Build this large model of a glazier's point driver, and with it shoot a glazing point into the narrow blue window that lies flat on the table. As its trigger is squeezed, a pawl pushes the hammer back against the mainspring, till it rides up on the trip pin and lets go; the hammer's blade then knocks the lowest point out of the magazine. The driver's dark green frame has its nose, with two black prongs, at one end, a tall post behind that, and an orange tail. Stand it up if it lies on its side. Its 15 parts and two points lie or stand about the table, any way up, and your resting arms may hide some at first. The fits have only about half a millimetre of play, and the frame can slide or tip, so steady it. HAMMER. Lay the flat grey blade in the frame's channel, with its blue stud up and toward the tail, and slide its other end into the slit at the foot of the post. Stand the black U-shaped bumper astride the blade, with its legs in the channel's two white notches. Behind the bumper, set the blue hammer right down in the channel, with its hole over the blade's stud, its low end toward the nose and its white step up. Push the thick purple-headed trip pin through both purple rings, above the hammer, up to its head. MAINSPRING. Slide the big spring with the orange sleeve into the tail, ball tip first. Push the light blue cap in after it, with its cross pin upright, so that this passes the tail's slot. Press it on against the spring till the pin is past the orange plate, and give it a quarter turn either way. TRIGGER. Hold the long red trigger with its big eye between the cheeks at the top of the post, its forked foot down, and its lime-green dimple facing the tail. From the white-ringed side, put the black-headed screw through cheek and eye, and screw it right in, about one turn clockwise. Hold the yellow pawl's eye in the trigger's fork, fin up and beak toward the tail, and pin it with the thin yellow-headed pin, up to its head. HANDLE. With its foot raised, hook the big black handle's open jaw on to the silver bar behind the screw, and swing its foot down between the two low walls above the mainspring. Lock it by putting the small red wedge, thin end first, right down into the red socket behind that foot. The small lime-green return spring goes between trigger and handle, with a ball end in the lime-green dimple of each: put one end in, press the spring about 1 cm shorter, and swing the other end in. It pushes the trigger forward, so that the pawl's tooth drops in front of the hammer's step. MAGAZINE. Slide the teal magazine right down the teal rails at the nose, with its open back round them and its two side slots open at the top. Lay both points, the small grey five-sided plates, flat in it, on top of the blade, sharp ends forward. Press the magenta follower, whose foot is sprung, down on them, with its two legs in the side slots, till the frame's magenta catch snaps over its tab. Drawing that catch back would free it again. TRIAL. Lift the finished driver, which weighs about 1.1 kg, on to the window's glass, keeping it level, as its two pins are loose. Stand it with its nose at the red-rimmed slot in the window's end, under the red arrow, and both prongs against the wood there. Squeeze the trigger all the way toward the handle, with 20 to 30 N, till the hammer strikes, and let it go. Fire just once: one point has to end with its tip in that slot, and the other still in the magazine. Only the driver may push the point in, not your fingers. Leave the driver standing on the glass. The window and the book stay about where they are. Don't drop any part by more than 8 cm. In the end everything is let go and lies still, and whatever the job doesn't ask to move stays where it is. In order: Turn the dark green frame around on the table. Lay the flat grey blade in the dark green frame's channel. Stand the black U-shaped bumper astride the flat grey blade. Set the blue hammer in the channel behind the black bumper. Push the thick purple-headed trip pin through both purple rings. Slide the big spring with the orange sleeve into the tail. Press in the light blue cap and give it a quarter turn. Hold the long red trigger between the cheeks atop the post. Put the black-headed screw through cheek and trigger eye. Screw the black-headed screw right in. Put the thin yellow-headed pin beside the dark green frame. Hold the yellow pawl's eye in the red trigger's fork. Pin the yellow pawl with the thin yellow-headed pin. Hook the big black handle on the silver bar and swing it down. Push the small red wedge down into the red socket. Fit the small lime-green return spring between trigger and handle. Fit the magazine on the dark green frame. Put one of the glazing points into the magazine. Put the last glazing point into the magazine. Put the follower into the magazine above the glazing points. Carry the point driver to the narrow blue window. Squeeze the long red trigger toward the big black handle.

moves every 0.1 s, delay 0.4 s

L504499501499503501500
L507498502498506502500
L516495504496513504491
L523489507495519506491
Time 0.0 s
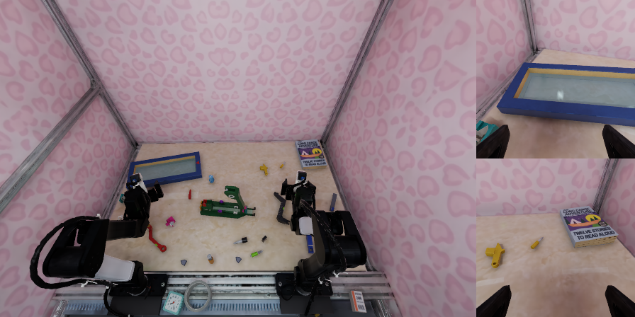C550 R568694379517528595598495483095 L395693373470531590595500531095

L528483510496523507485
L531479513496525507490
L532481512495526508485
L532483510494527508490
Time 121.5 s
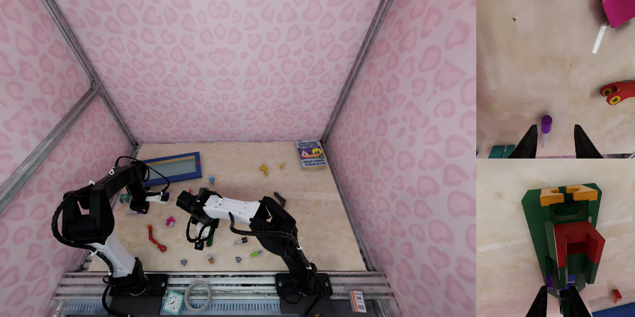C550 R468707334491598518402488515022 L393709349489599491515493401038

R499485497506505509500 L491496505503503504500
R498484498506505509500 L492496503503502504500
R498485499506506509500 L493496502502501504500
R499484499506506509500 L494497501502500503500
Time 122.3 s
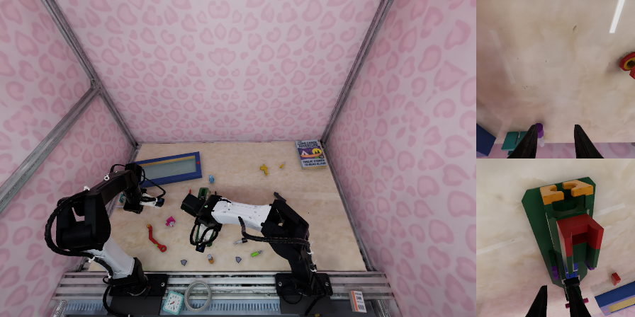C550 R471704333484595527405477522022 L386709350479598500501500400038

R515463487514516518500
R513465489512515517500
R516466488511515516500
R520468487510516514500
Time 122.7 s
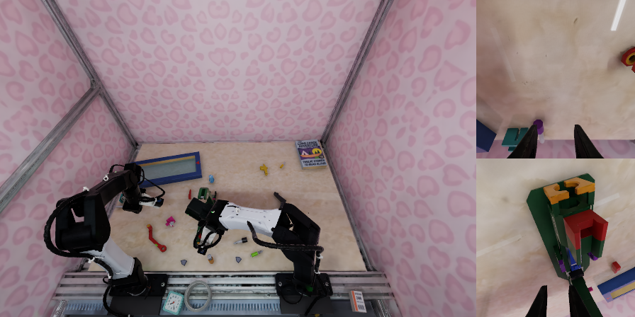C550 R475701330479591535409468527022 L385709350478598501501501400038

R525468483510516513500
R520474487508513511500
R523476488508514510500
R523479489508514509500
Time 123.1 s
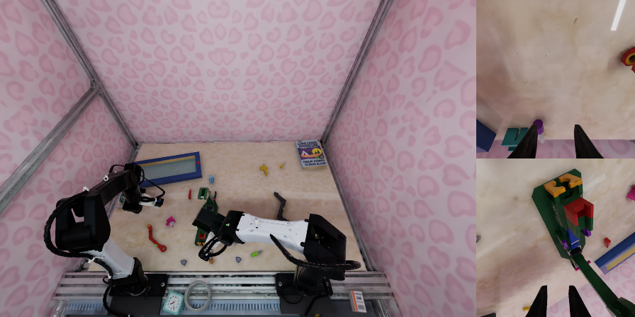C550 R481692325473584547417455533022 L385709350478598500501501400038

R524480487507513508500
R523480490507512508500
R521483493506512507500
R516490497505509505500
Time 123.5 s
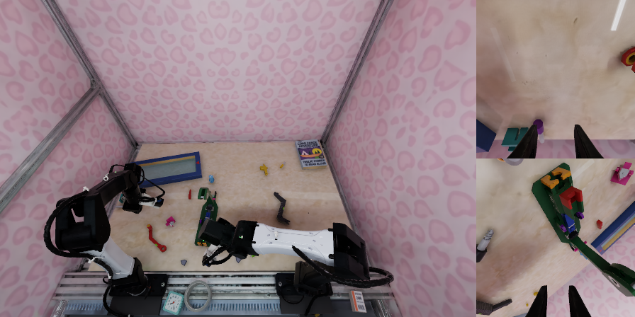C550 R487684319470578555425445537022 L385709350478598501501501400038

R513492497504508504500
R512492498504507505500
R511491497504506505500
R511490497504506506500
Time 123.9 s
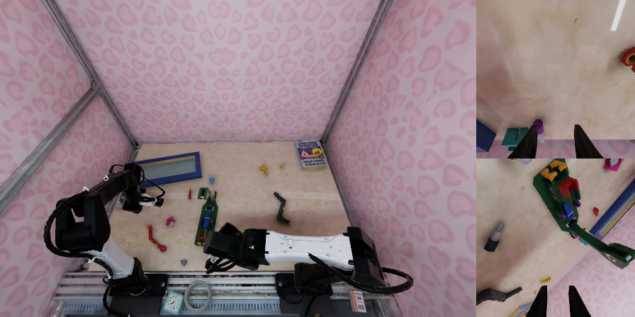C550 R491679315471573561431440539022 L385709350478598501501501400038

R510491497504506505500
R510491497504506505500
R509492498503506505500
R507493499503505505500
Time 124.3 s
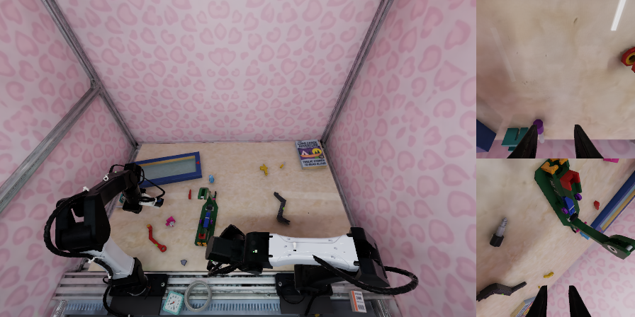C550 R494678314472572564433438540022 L385709350478598501501501400038

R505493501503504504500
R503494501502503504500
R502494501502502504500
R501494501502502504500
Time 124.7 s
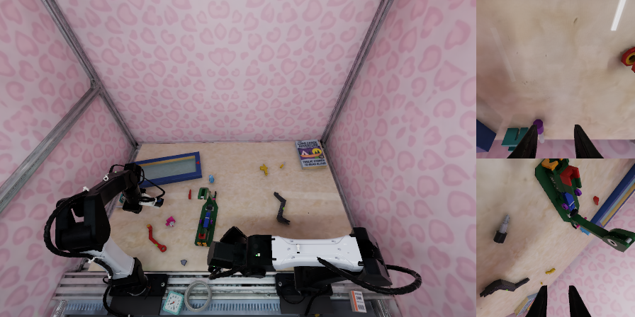C550 R496676313474571566435437542022 L385709350478598501501501400038

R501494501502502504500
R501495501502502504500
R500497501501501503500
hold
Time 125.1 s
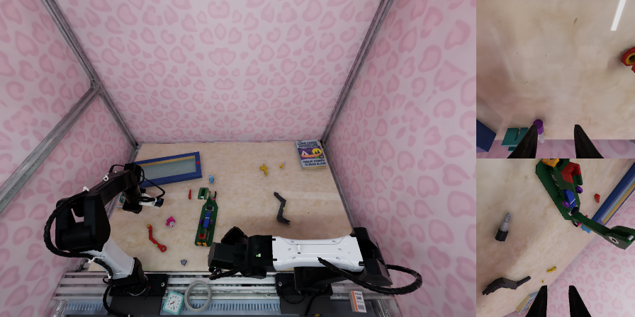C550 R497676313474570566435436542022 L385709350478598501501501400038

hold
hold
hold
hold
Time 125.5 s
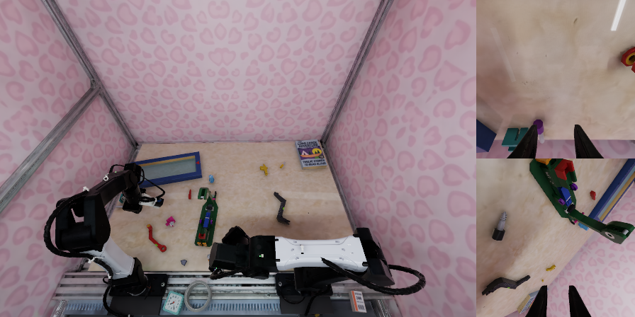C550 R497675313473569568438434542022 L385709350478598501501501400038

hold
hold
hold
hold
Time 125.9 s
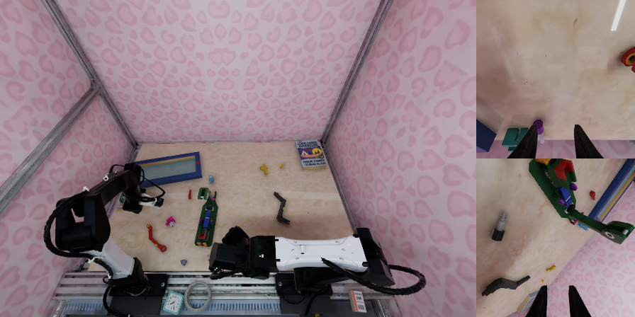C550 R497675313473568568438434542022 L385709350478598501501501400038

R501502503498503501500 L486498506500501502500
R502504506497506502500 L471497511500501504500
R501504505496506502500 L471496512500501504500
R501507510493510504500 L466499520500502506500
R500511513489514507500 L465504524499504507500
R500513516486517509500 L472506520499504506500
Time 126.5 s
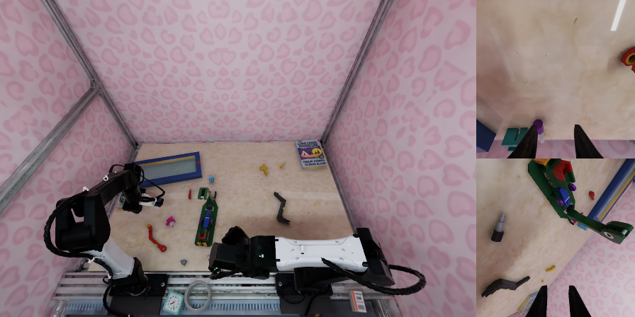C550 R497675314473568568440433543022 L383708350478598501502501400038

R497512515484518512500 L480504514499503505500
R495511514483519513500 L489501507499503503500
R493509513483519515500 L492501506499503503500
R492508513483519516500 L493501506499502502500
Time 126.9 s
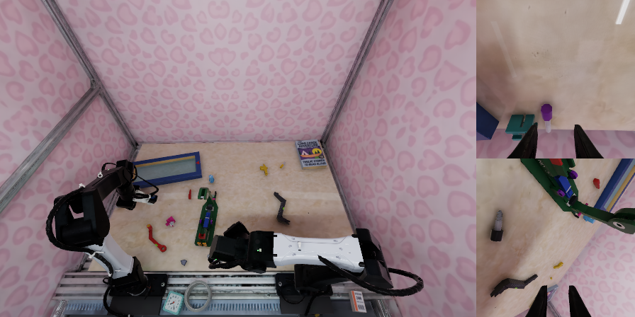C550 R499677319480571567449434555022 L374708355474597502502502400038

R492508513483519516500 L493501505499502502500
R491508514483519516500 L494501504
R490508514483519516500 L495501502
R490508514483519516500 L497501501
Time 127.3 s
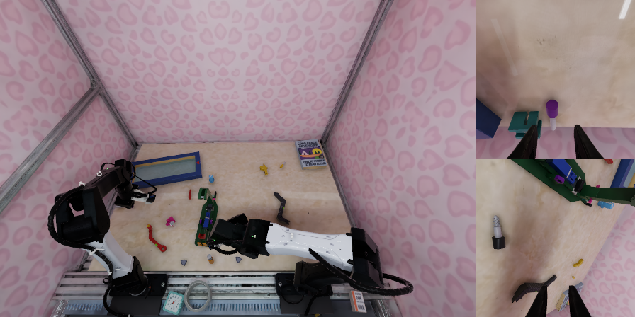C550 R501682325487578561470438572022 L373708356473596502500502400038

R490507514483519516500
R490507514483519516500
R490507514483519516500
R489508514483519516500
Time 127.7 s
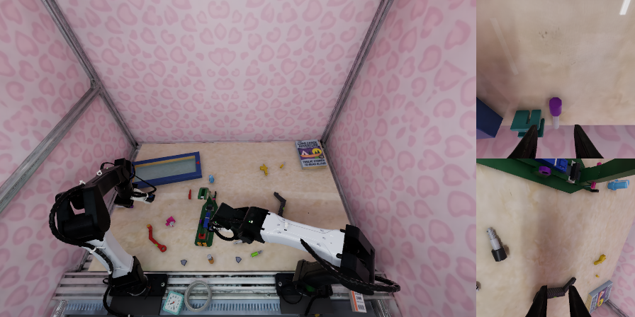C550 R502685331490585552494447585022 L372709357472596502499501400038

R489508514483519516500
R488509515484519517500
R487509517484519517500
R485509518484519517500
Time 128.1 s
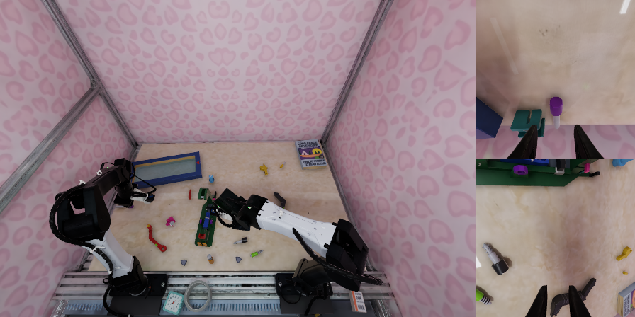C550 R503689337491590542519460590022 L372709357472596502499501400038

R484509520484519517500
R484510520484520517500
R484510519484520517500
R484510519484520517500
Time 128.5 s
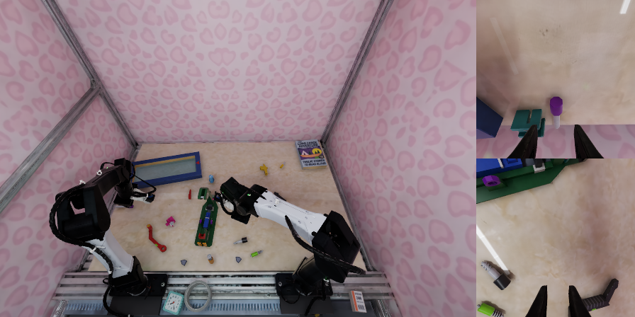C550 R504693343489594532542475587022 L372709357472596502499501400038

R484508518485518516500
R485504513488513514500
R485502511490511513500
R486501509491509512500
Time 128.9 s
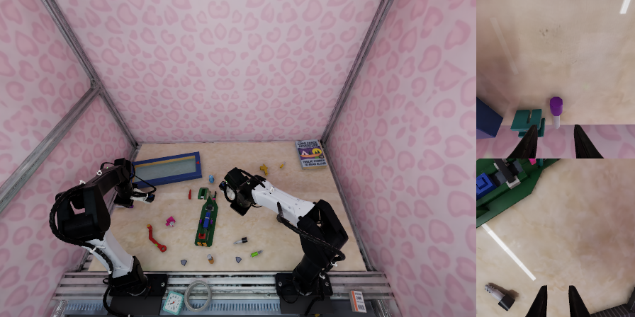C550 R503698350485596523563492577022 L372709357472596502499501400038

R487502510491509511500
R488502510491508510500
R488501508492506510500
R488500507493506509500
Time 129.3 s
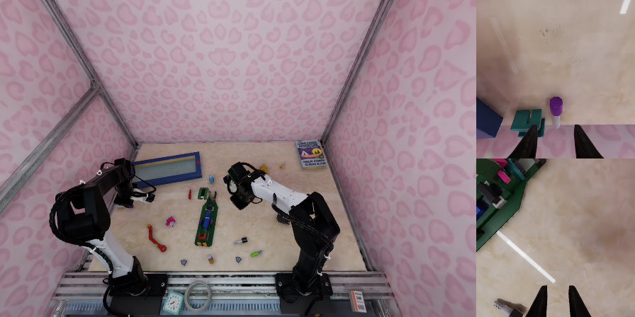C550 R502701354480596517574504568022 L372709357472596502499501400038

R489501506493506509500
R489501507493505509500
R489500505495503508500
R489498504496501507500
